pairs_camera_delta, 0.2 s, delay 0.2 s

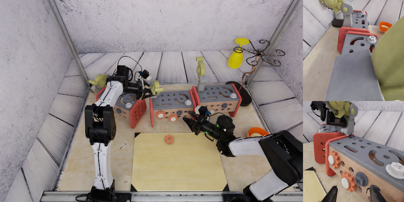R 184 79 831, -74 -43 52, 66 -57 48, 44. L 7 -52 880, 94 13 32, 14 70 -70, 34. Camera 848, -2 -65 -76

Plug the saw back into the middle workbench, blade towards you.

R: position x=+0 y=+0 z=+0 | L: position x=+7 y=-15 z=+6 rotation rx=+5.2 ry=+4.7 rz=-0.1 grip=-34
